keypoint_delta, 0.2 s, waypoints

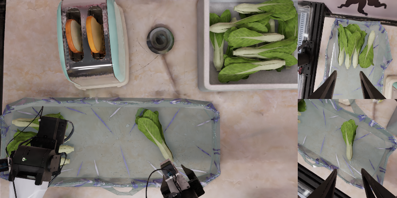R 52 829 -188, -26 85 46, 86 -1 51, 58. L -325 803 -131, -41 91 -8, -16 2 99, 56. Camera 953, -3 100 4, 100 3 0

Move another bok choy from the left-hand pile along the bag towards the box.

R475524534498501497506501501 L490540504506495511493504528
